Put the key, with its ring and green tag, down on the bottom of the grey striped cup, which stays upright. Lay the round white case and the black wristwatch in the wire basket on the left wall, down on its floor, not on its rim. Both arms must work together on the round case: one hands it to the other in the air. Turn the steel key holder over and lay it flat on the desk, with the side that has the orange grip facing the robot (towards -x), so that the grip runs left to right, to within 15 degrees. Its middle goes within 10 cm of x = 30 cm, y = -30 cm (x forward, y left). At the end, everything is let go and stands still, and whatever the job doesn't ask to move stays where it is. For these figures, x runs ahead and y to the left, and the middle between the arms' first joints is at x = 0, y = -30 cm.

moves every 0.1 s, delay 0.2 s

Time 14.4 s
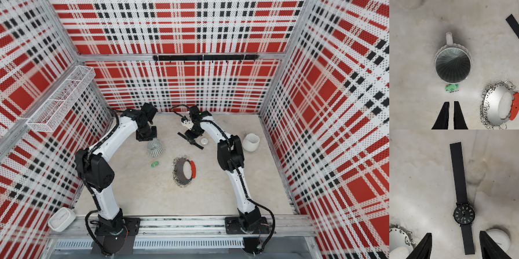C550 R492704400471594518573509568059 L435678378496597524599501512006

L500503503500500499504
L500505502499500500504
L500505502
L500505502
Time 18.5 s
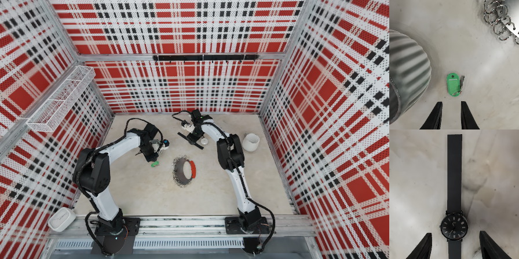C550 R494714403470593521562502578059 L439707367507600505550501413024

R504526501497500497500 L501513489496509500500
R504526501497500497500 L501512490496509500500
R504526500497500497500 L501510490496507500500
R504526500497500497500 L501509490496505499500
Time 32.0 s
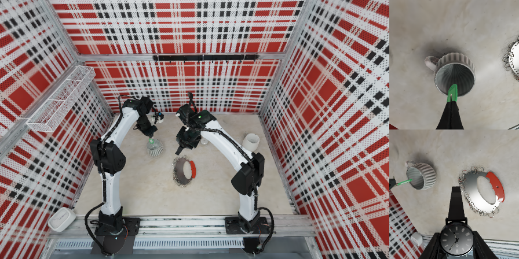C550 R482665361464591519583541462040 L435683391509599506575498433001

L501501499501500499500
L501504499502501498500
L501511500504501497500
L501511503507501496500
L499514507508501497500
L498517512507501498500
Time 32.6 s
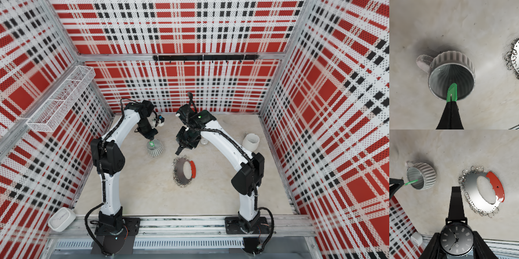C550 R482665361464591519583541462040 L435691388509600502575495434001

L498521514506501499500
L497524513504501500500
L499524510502501501500
L500524509
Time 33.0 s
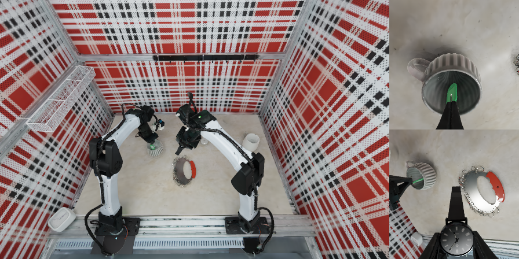C550 R482665361464591519583541462040 L435698389510599504574495433001

L502524506500501502500
L503525502499501503500
L504522501499501503500
L503521500499501504500
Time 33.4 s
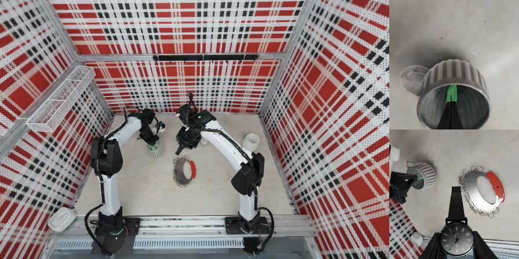C550 R482665361464591519583541462040 L435704390510599505574496433001

L504519500499501504500
L504520497497500504500
L501520495496500504514
L498520494495499504513
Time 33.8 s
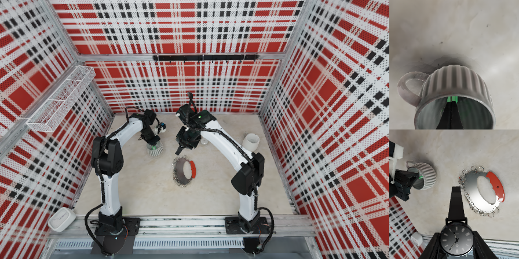C550 R482665361464591519583541462040 L437705391510599508574498432002

L497519494495499504509
L498512497497500503500
L499507499
L499506499
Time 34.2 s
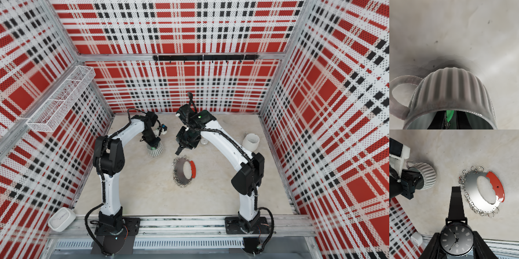C550 R482665361464591519583541462040 L436708390509600505574497433013

L499502499
L499497499
L499484500501500499500
L500472502503500498500
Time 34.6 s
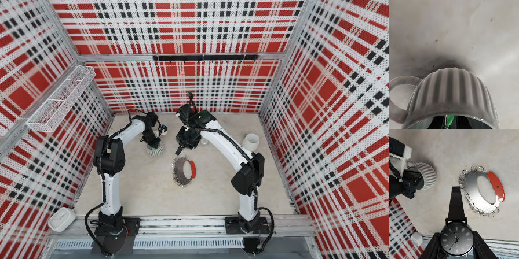C550 R482665361464591519583541462040 L436709390507600504574498433013

L502456501506500496500
L503442500510500494500
L508437493516500491505
L513436487521500489505
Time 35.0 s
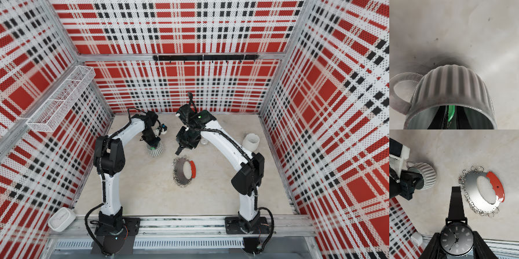C550 R482665361464591519583541462040 L436702389508599506574498433014

L520449479525501488506
L527461478527502487500
L531468482530501487505
L531468488532500486500
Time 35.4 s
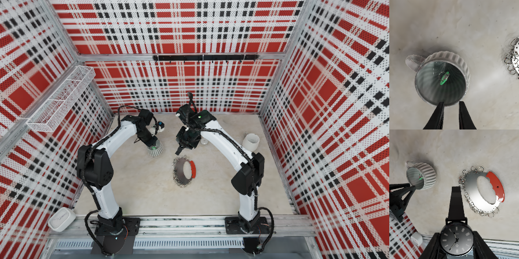C550 R482665361464591519583541462040 L439691380514597522573505432021

L530464492535499486505
L529460493536499486500
L528458493536498486505
L528457493536498486500
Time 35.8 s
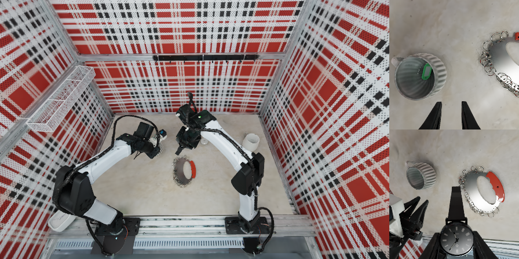C550 R482665361464591519583541462040 L447688369524587543571514432027

L527457492536497486505
L525457491536496485500
L524455490536496485505
L523453490536495484500
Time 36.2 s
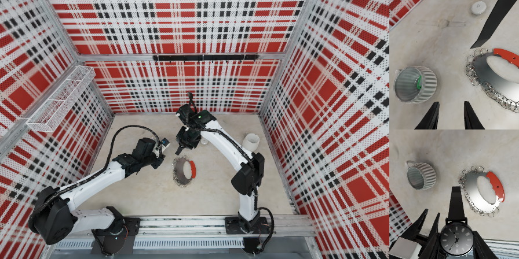C550 R482665361464591519583541462040 L457683359534567566570528435034

L522450489536495483505
L521449487536495482500
L519448485536494481505
L517447486534494481500
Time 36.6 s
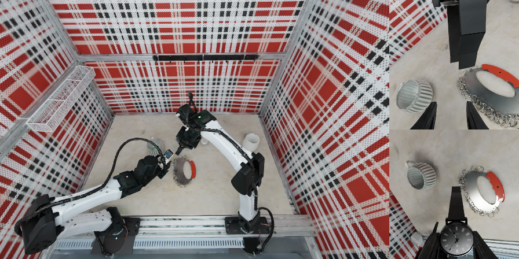C550 R482665361464591519583541462040 L465679351541547579571538441039

L509450493527494483500
L507452497525494484500
L508457497523494485500
L507464497519495487500
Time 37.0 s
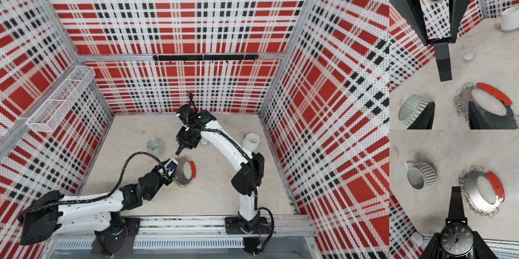C550 R482665361464591519583541462040 L471672345545522587575544451042

L506467501515497489500
L503465508513497488500
L503469509511498490500
L504474508509498492500
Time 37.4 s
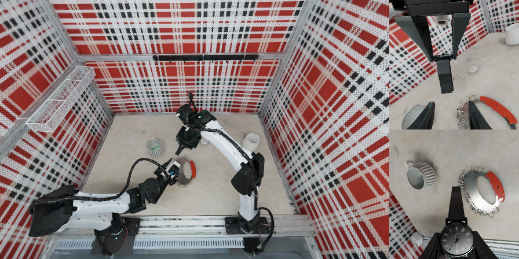C550 R482665361464591519583541462040 L475668344544508589577547457042

L502474509507498492500
L502474511506499492500
L503474512505499492500
L503475510505499492500
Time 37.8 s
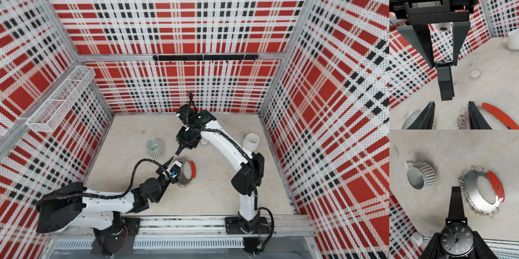C550 R482665361464591519583541462040 L476668346543505590578548460042

L504477506505501493500
L503478504504501493500
L502478503504501493500
L502478503504501494500
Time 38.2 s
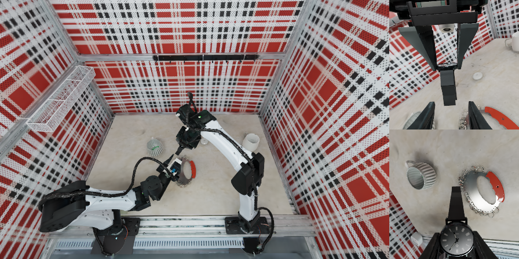C550 R482665361464591519583541462040 L476667348542504591579547461042

L502478503504500494500
L501480502504500494500
L500485501503500496500
L499492500502500498500
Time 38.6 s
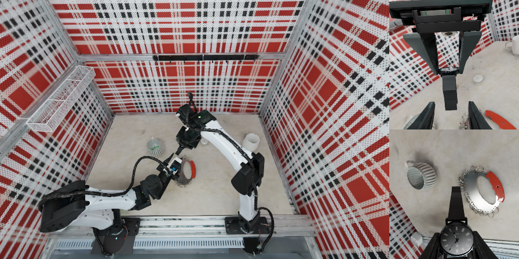C550 R482665361464591519583541462040 L477664349542501591581545462042

L499495500
L500497500
hold
hold
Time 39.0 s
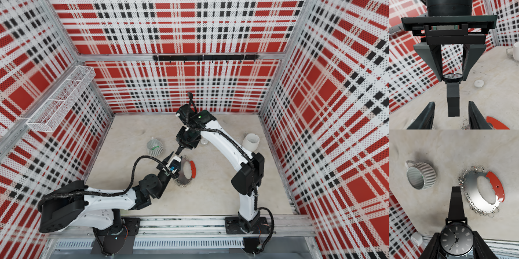C550 R482665361464591519583541462040 L477662349543499590582544462042

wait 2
L502500503
L504500506
L507499512
L510503514499501501500
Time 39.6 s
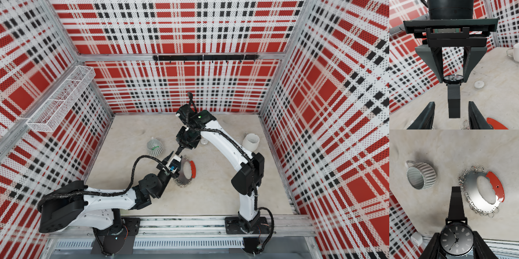C550 R482665361464591519583541462040 L477660350542498591582543463042

L511506514
L510508512
L509507509
L508508508
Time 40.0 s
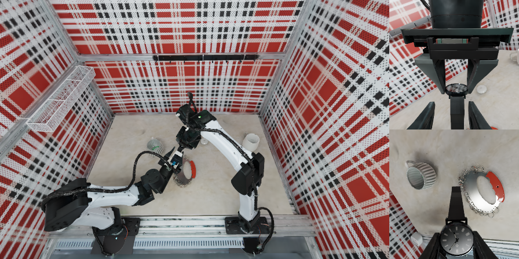C550 R482665361464591519583541462040 L479659354542497591583543463042

L508508508
L507509507
L506509507
L506509506
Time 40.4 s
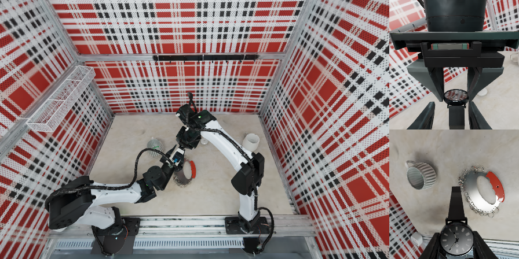C550 R482665361464591519583541462040 L480658357542497591582543463042

L505509505
L504509503
L503509501
L503509501
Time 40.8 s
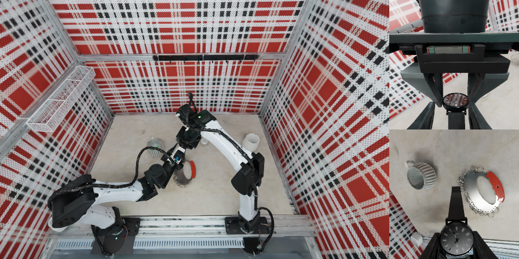C550 R482665361464591519583541462040 L481658358543497590582543463042

L503509501
L503509501
L503508501
L502506501
L501503500
hold
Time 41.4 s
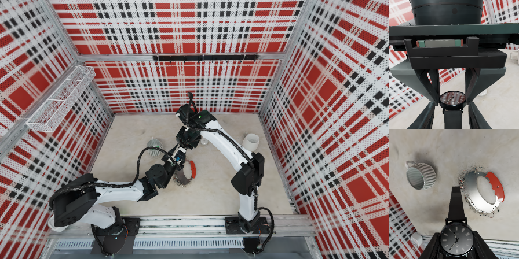C550 R482665361464591519583541462040 L482660358543498590581544462042

hold
hold
L500501500500500500494
L500500500500500500494
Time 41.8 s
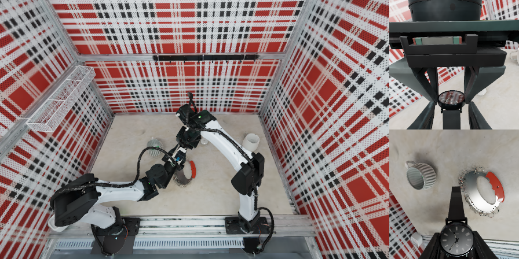C550 R482665361464591519583541462040 L482660358543499590581544462042

L500500500500500500489
L500500500500500500489
L500500500500500500489
L500500500500500500489
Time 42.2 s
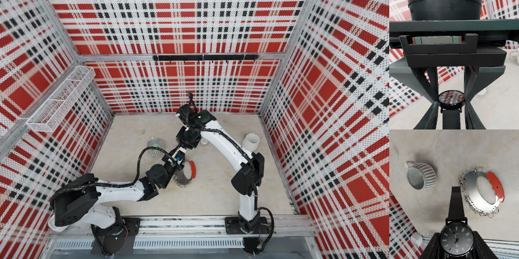C550 R482665361464591519583541462040 L482660358543499590581544462028

L499500500500500500489
L499500500500500500489
L499500500500500500494
L499500500500500500494
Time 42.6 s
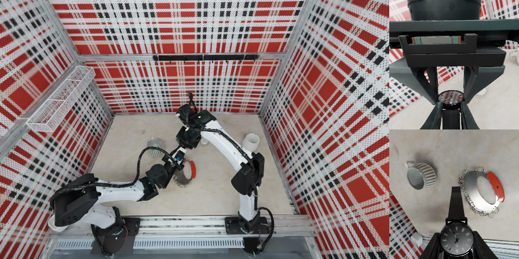C550 R482665361464591519583541462040 L482660358543499590581544462024

L499500500500500500494
L499500500500500500504
R500500500500500500522
R500500500500500500522
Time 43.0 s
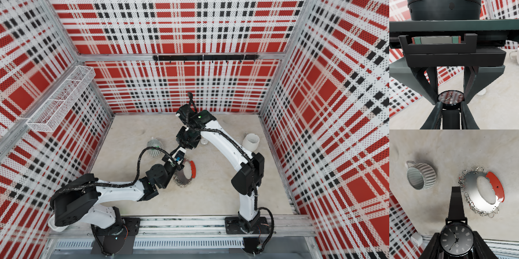C550 R482665361464591519583541462040 L482660358543499590581544462024

R501500500500500500514
hold
hold
hold
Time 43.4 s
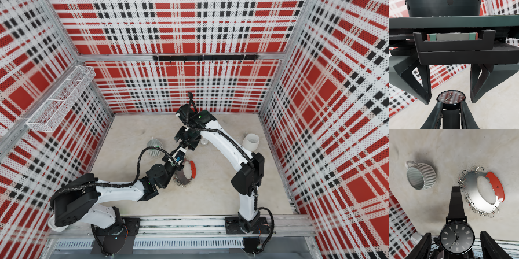C550 R482665361464591519583541462061 L482661358543499590581544461024

R502500504 L497498494
R504500508 L494499488
R508501517501499500500 L484495479500499498500
R513504525 L474490473500497498500
R515510527502496497500 L466481476499496497500
R515514523504494496500 L462478484498494497500
R511514517505492496500 L464483491497494498500
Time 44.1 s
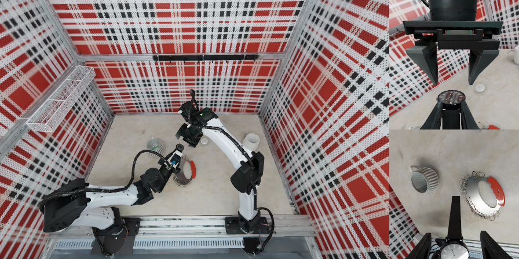C550 R485665367463591521582542462061 L476657351544497590582542461024

R510516516507492496500 L465489495495494501500
R511518516507491496500 L466494499494494503500
R512519516509491495500 L464492501493493503500
R509510513508493497500 L476495501494495503500
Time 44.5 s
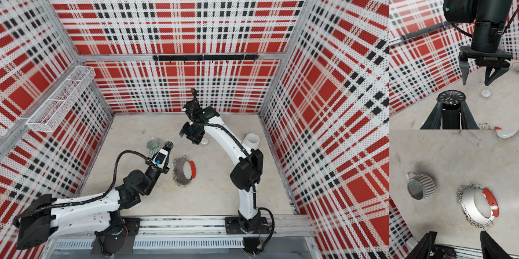C550 R487670371465591521586540469061 L464646348539494592587535466024

R509507514510494497500 L477490500495496502500
R510504515511493498500 L474486501495496501500
R513507517512493497500 L467479500496495499500
R511503514510494498500 L477481499497497499500
